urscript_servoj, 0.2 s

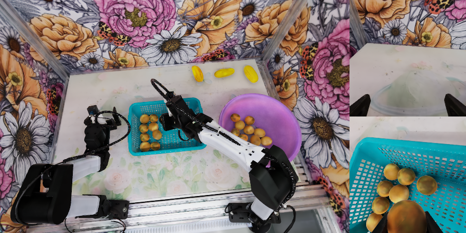R joints 44 110 81 -20 -5 28, 360 61 119, 41 52 -75, 40 -84 -36, 42. L joints 0 90 20 56 -13 -4, 392 339 116, 95 22 -23, 23 -97 1, 93. Camera 45 4 822, 42 2 -91, 2 -100 -1
servoj([0.7645, 1.9141, 1.4138, -0.3501, -0.0952, 0.4803]) # right
rq_move(141) # right
servoj([0.0033, 1.5707, 0.3519, 0.9805, -0.2346, -0.0688]) # left
rq_move(0) # left

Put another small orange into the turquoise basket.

servoj([0.7672, 1.9278, 1.3390, -0.2648, -0.0937, 0.4809]) # right
rq_move(155) # right
